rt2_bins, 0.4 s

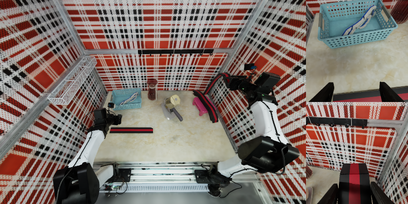R 483 -415 404, 95 23 -19, 24 -97 0, 49. L 352 342 153, 76 -6 -64, -8 -100 0, 70. Camera -43 58 798, 64 1 -77, 1 -100 0

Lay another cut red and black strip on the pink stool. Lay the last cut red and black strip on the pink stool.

0 164 136 122 129 126 128 149 128 129 128 127 128 131 50
